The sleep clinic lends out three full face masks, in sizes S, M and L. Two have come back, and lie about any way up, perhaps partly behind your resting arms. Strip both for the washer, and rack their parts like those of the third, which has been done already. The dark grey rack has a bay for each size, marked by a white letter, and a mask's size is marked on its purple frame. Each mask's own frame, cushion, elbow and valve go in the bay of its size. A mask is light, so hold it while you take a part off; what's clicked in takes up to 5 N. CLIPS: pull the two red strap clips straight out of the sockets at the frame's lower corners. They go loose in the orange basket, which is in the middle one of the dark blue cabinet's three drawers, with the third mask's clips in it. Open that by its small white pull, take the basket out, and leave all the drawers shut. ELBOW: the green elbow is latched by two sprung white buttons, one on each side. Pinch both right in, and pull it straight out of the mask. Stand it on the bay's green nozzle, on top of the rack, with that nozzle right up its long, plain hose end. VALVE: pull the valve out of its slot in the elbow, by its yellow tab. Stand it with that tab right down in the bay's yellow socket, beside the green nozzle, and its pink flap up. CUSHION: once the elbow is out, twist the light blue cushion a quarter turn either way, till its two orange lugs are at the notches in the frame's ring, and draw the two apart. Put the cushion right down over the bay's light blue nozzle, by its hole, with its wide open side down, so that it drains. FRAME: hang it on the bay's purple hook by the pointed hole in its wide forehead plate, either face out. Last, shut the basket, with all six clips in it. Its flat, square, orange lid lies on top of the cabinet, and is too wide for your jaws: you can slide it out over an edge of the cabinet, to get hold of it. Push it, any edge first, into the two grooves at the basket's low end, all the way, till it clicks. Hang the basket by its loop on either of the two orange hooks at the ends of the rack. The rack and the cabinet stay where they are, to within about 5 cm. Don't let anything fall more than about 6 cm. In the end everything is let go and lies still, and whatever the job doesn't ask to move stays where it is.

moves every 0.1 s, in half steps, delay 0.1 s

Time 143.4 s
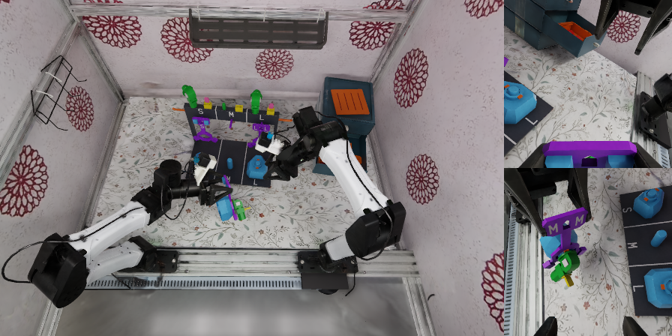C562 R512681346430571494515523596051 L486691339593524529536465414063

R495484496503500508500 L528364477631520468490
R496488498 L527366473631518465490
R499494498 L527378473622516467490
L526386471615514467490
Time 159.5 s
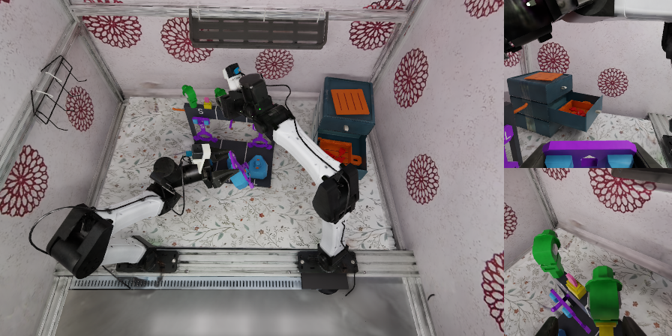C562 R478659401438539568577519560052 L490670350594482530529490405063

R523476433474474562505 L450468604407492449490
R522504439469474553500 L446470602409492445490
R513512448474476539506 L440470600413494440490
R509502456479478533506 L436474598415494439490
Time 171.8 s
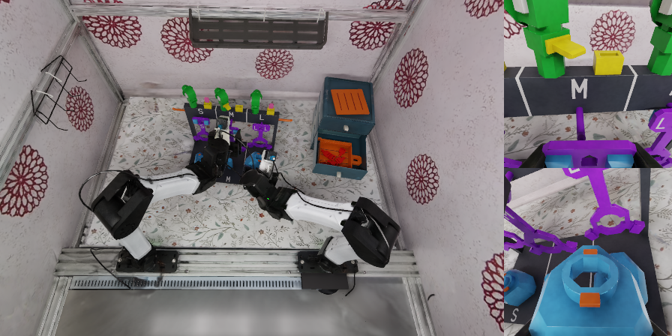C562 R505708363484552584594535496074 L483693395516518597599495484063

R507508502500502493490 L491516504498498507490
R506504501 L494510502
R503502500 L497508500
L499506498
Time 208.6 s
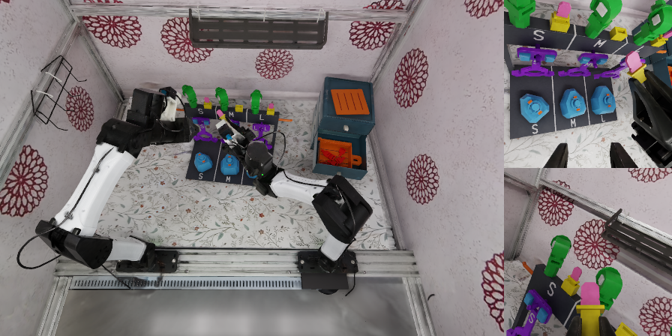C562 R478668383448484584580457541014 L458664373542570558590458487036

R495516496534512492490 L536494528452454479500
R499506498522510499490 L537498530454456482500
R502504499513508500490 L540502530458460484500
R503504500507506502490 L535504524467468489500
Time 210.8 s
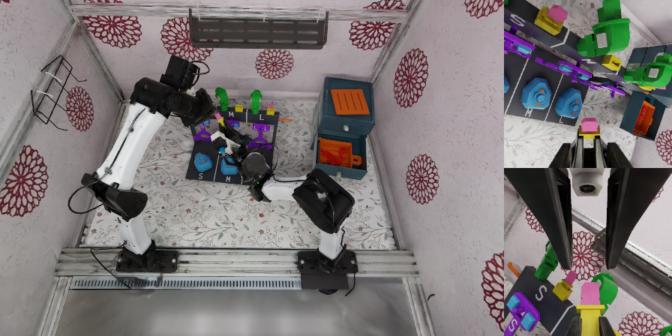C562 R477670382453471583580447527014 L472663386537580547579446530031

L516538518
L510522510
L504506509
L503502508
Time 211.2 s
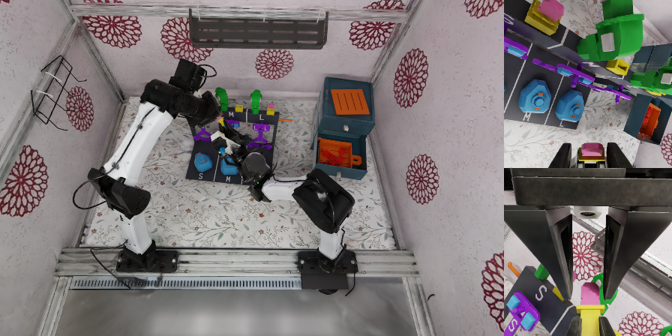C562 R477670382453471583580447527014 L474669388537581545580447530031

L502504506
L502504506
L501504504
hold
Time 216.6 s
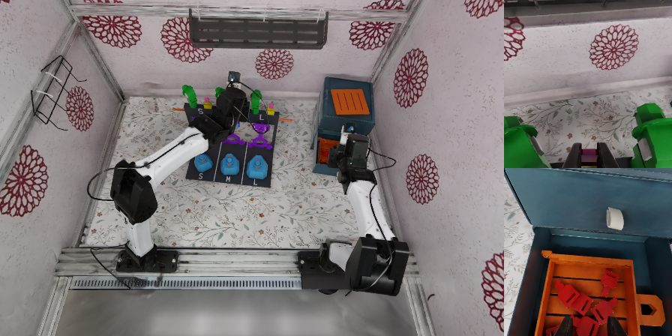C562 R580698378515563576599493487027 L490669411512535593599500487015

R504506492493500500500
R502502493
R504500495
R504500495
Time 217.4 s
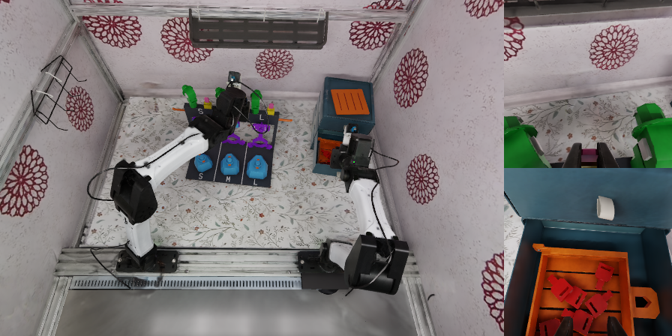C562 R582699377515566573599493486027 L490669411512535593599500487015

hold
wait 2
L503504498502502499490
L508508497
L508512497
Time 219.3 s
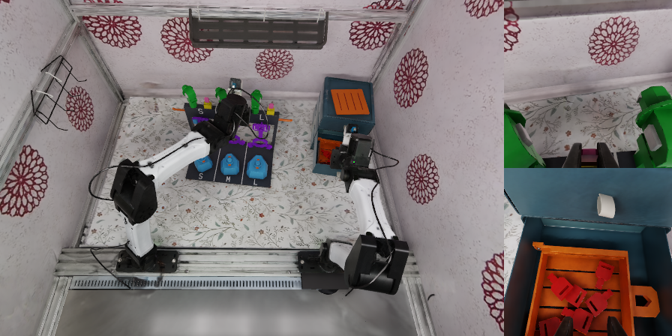C562 R582699377515567573599493486027 L491675411512534593599500487015

hold
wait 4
R508512491488498507500 L496508495496498501514
R518528481476496511500 L494512495494498502513
R541530482468500514500 L495496474494500502511
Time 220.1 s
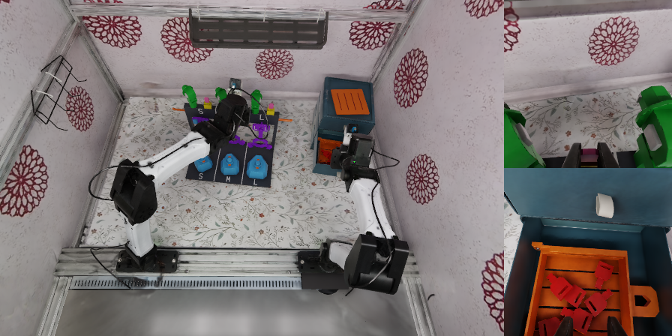C562 R583699377515568572599494486027 L491676410512535593599501486021

R554532482465502516500 L498464457498502497500
R549526486469504515500 L485448429498508494508
R540522487475502513500 L472444406497514492508
R515518486483498510500 L453456396494518492505
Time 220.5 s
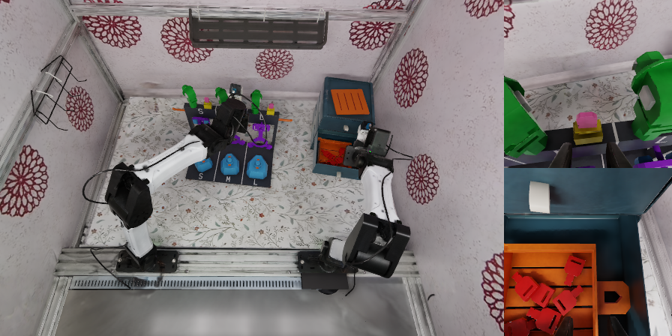C562 R594702377514577562598497480027 L489678403515542590598504482032

R499516486489496508500 L440468400492518493500
R488514487492494506500 L442480419494516495500
R489512488494496505500 L445486436495514496500
R490510490494496505500 L461490461497514500510
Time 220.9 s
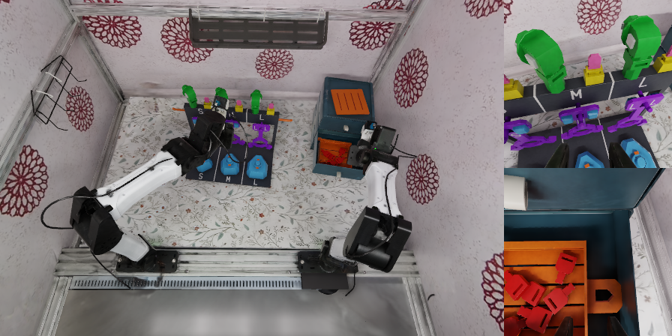C562 R596702377513579560598499480027 L480675385524546585596500473035

R490510490494496505500 L478494474496516501510
R491510492494496505500 L475494469497520502505
R495506494 L458494457497522502500
R498504497 L435486453501518502500
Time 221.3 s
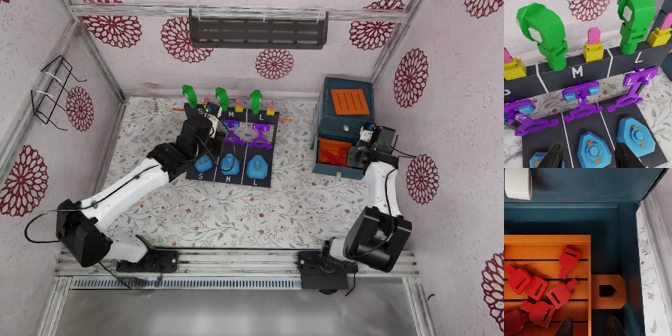C562 R595703375511581558598500482027 L475677379531551580593500464044

L429474455504514499500
L453478463504516499509
R502498503 L476492468500522503509
L475506459496526505505
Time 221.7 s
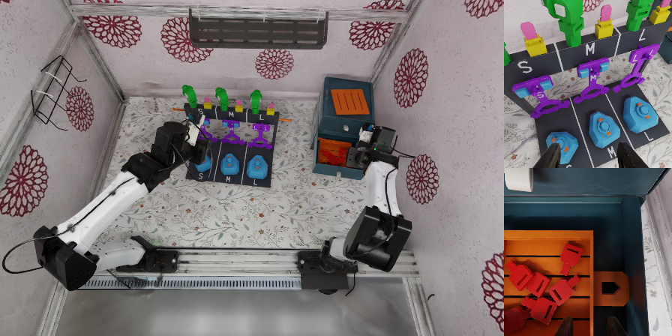C562 R594704375510582557598500482027 L465676371536552578591501458050

L459512445495528506500
L430514430497522502505
L420508422500518500505
L430506435502512499507
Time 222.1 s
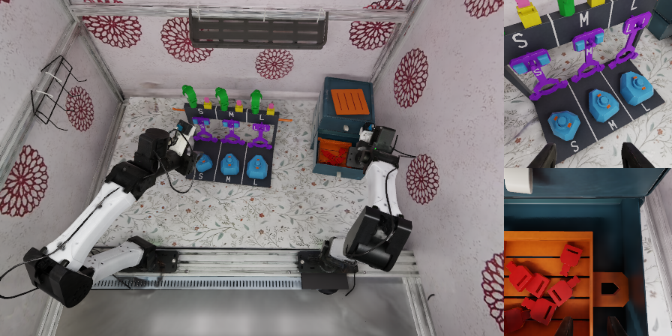C562 R594704375510582557598500482027 L455680362542557571586501449056

L444504452502506499505
L475500476502506499500
L491498492
L501490502
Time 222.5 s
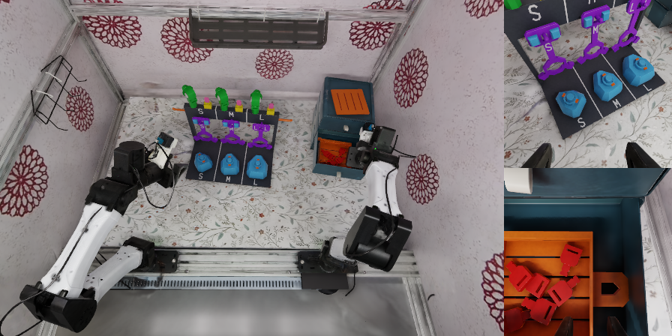C562 R594704375510582557598500482027 L446682354543557570585500447061

L500488507
L499486508
L499486508
L499486508
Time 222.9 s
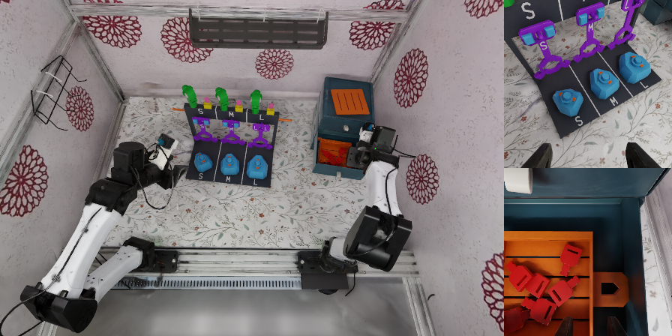C562 R594704375510582557598500482027 L447683353545557569584500446061

L499486508
L500486507
L500484507
L502484506
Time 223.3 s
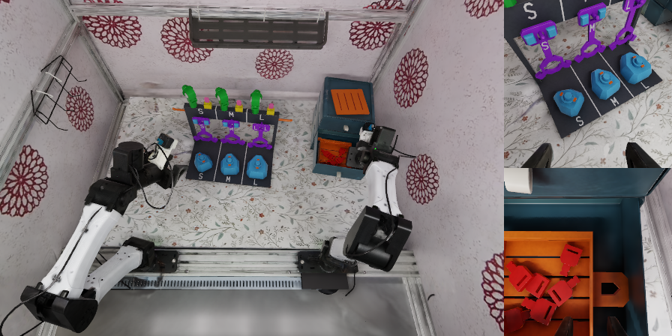C562 R594704375510582557598500482027 L446683353544557569584500446061

L501486504
L501488504
L501492502
hold
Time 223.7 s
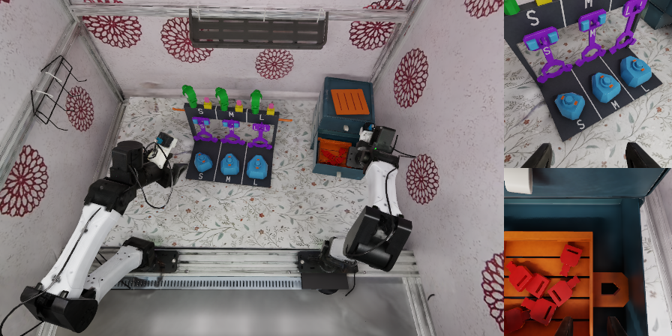C562 R594704375510582557598500482027 L446681354545555570584500446061

hold
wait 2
R504510512503502498495
R506522525509502496495
R507540530508500497500
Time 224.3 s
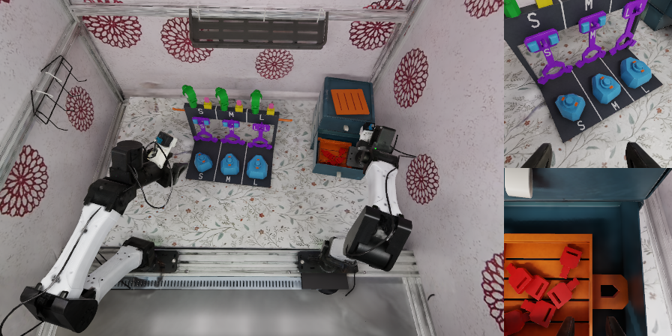C562 R595704376510581558598500482024 L446681354545555571584500446061

R505558524
R502566516496502501500
R497564512491502502500
R496544505494502502500
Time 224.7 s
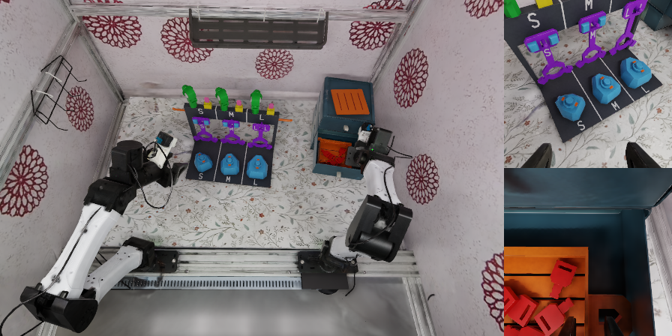C562 R597710381511580560598500482023 L446681354545555571584500446061

R494530499
R492518493
R491516492
R492520489
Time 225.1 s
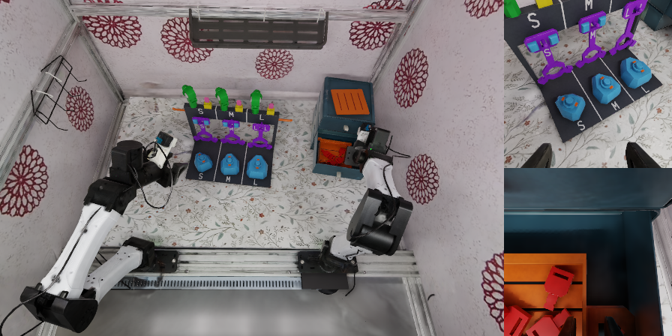C562 R597713383511580559598500482023 L446681354545555571584500446061

R490520487
R492518489
R495508494
R499502498499500498478
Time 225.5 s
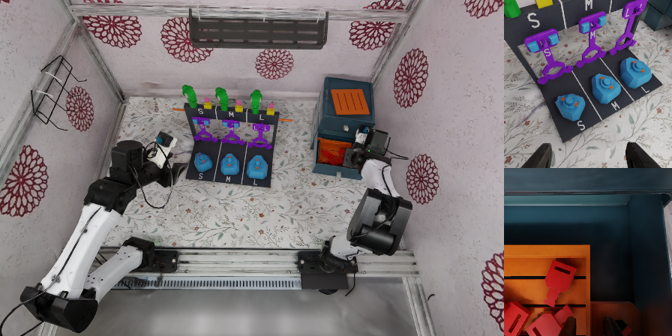C562 R596715381511581558598500482023 L446681354545555571584500446061

R500500497500500500478
R499500498500500500492
hold
hold
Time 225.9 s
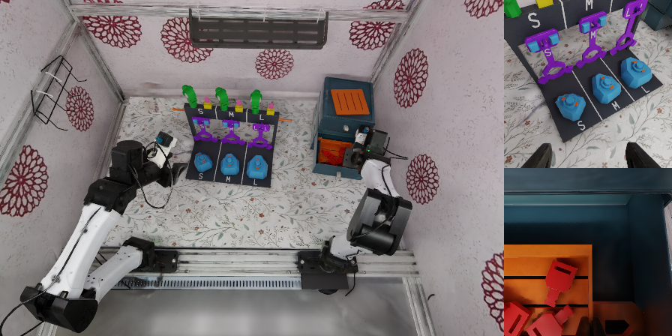C562 R596715381511581558598500481003 L446681354545555571584501446061

hold
R495496486488500504498
R492492476476500505498
R493478478472500506498
R495464486472500506498
R495454496475498506498
R494450499476498505498
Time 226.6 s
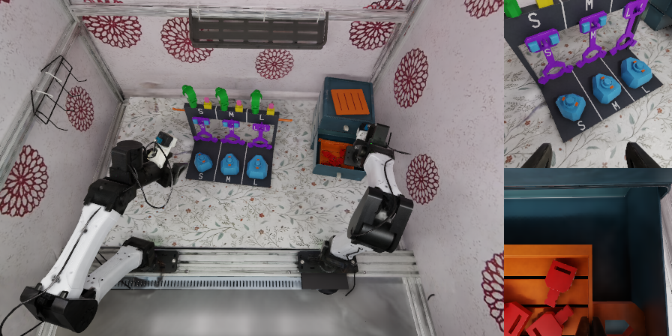C562 R596712380510587549598500481003 L446681354545555571584501446061

R496448498478498504498
R496448498480498503498
R499440496487498502498
R499432496494498502498
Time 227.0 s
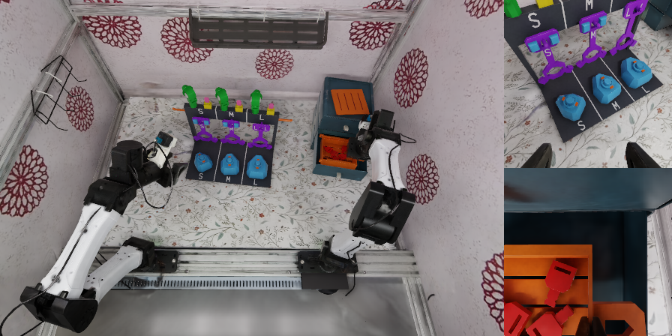C562 R596705381509591540598499481003 L446681354545555571584501446061

R497434472501498502498
R493440453506498501498
R490442440509498498498
R491436437515498496498
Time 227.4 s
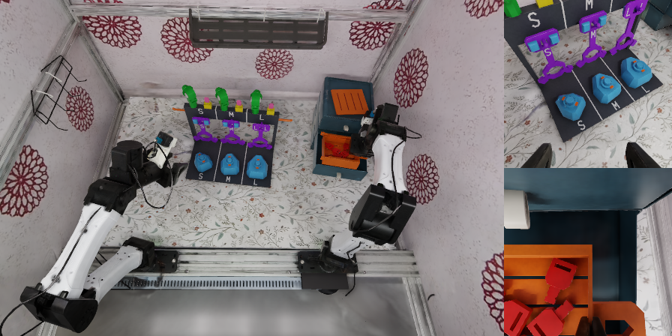C562 R595698378508592539598499481003 L446681354545555571584501446061

R495450459512498499498
R497470480507498500498
R496486495
R497490500
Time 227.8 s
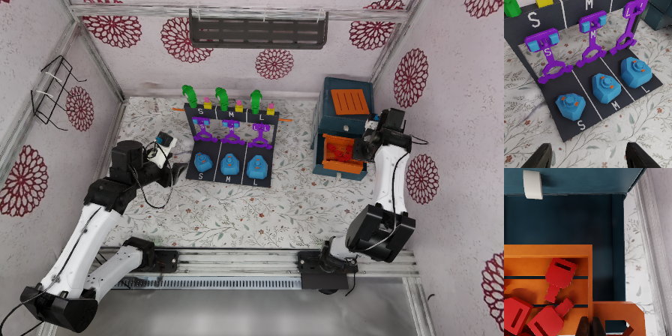C562 R595692371511590543598498480003 L446681354545555571584501446061

R497490500
R497488500
R498488501
R498488501
R500488503
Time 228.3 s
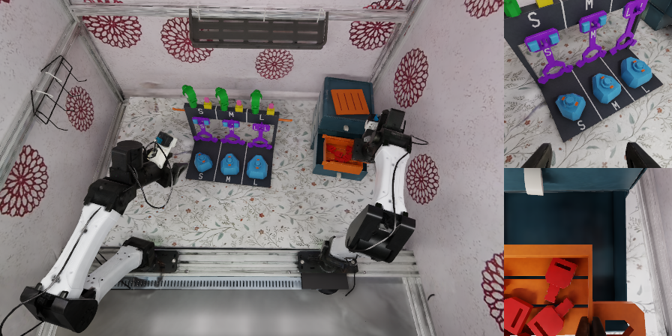C562 R594692371510590542598499481003 L446681354545555571584501446061

R500488503
R501488504
R501488504
R502488503
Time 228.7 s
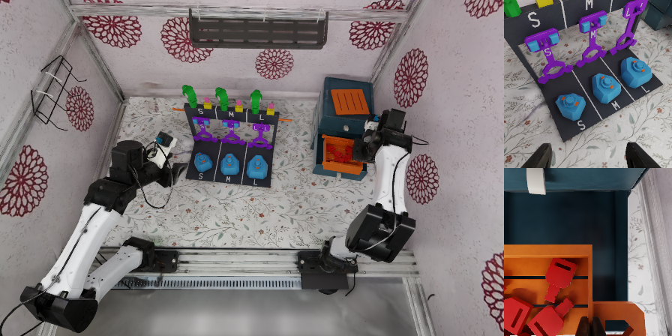C562 R594692371509590543598499481003 L446681354545555571584501446061

R501490502
R500494500
hold
hold
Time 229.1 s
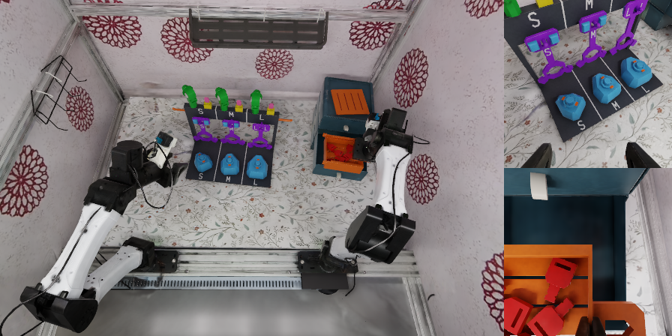C562 R594691371509589544598499481003 L446681354545555571584501446061

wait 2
R469502488497478502498 L532482516500500473500
R435502476494456505498 L565464531499498446500
R407498465492440506498 L603468538490504426500
R389498458492432509498 L628482535480510415500
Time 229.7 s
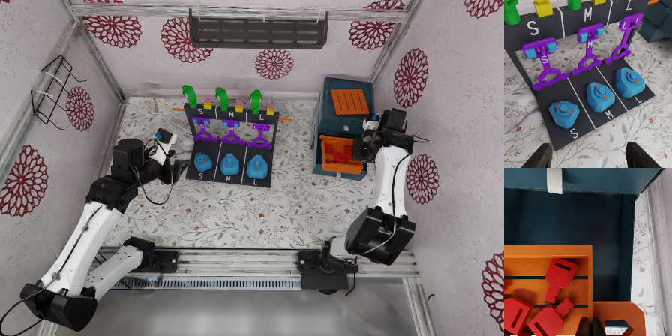C562 R591690369505590544600499491003 L451678357550550571584490447061

R387502452492428509498 L636500516468516414500
R392508448490428507499 L638502502463520413500
R398512446490428507498 L633496481457524415500
R399516445490428507498 L629490469455526416500
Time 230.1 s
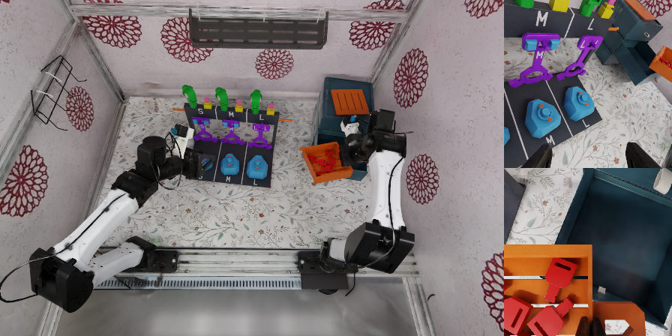C562 R575686364488589543597500525003 L471682359571539559570451448061

R404520442490428507498 L619492449448530424500
R406522440490428507498 L613496434445536429500
R409524441492428509498 L601496418442540436500
R413524443492428509498 L590502406439542441500
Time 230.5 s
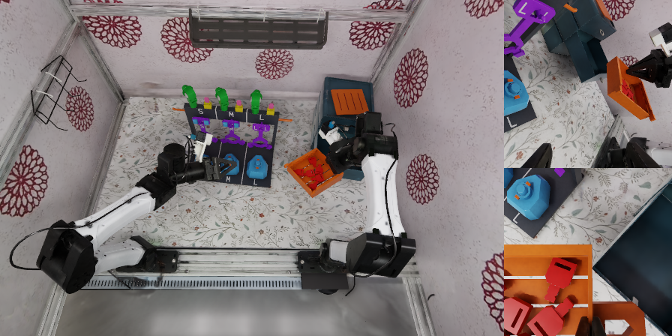C562 R561685358474589537582500557003 L490685352589525539541418460061

R417526445493428510498 L574512395438544454500
R419526445496428511498 L562516392440544463500
R421528444497430512498 L545520407451536474500
R424526444497430512498 L530524420461530481500
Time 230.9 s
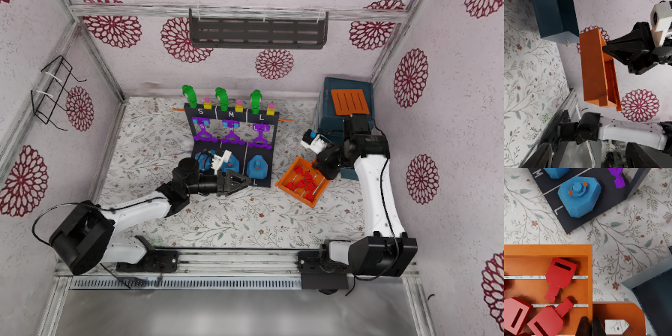C562 R549686353461588528558500582003 L502690338598515514517403483061

R424524444498430514498 L513512450476518488500
R425522446499428516498 L503502470488510491500
R428524446500430517498 L498496484495506494500
R428526446500430520498 L496502485499504496500
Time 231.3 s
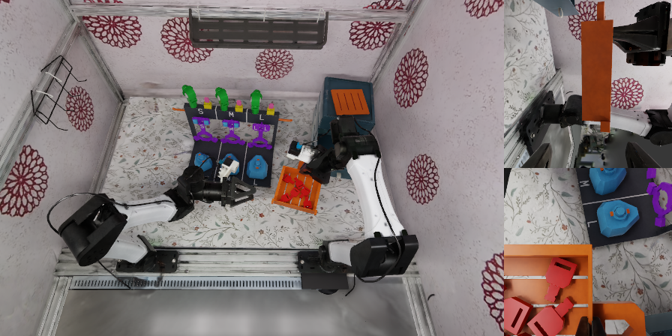C562 R539686348450584519527494596003 L506692332599511504511401495061

R431530447498434521498 L496506485
R433530447497436520498 L496508485
R441530451493446518498 L496508488
R449530458491454514498 L498506491
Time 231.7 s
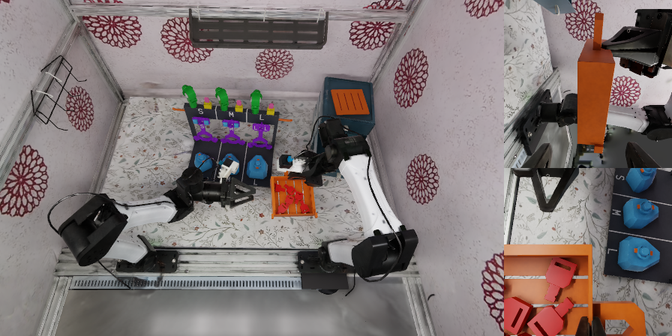C562 R530686342440580507495488599003 L506691330599510503510401495061

R465528466487470512498 L499502496
R480526473484482509498
R488524477482490506498
R491524477481494504498
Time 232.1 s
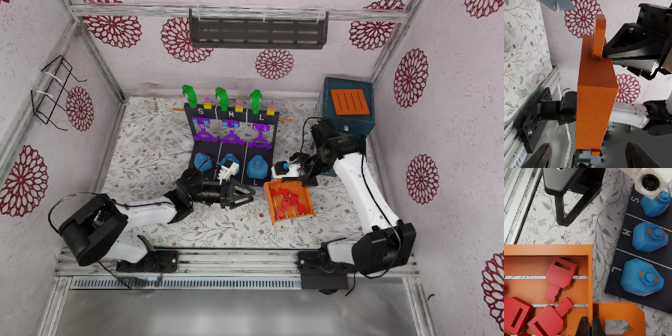C562 R526687340437577501481484597003 L505692330600509502509401495061

R492524479480496503498
R492526479480496503498
R493522480481498502498
R495512484488498501498
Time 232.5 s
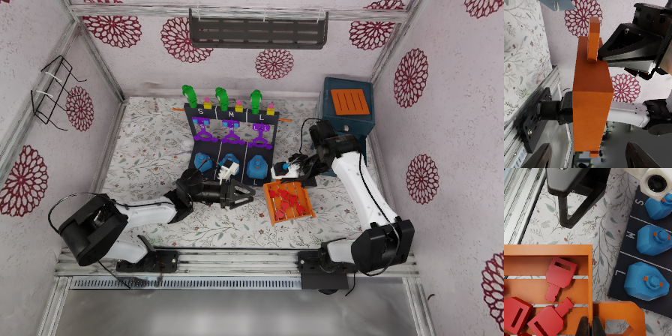C562 R525689340436577497479487597003 L505692330600509502509401495061

R499504488494500502498
R500500493
R501500494
hold
